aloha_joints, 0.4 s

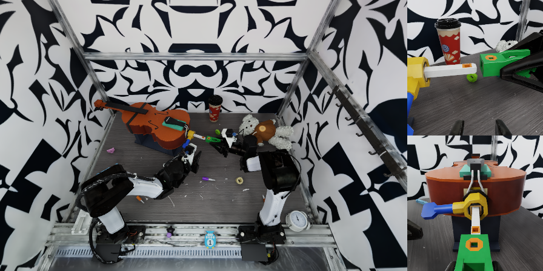R joints 9 108 43 65 -61 -1, 387 -95 174, 35 93 0, 93 -35 0, 24. L joints -52 99 37 57 -23 -1, 328 -17 166, 87 -49 -11, -49 -87 -2, 24. Camera -137 -39 897, 61 -1 -79, 0 -100 1
[-0.908, 1.729, 0.639, 0.998, -0.398, -0.022, 0.27, 0.159, 1.892, 0.747, 1.128, -1.059, -0.012, 0.28]

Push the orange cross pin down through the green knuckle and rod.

[-0.908, 1.729, 0.639, 0.997, -0.398, -0.022, 0.27, 0.160, 1.900, 0.747, 1.126, -1.059, -0.012, 0.00]
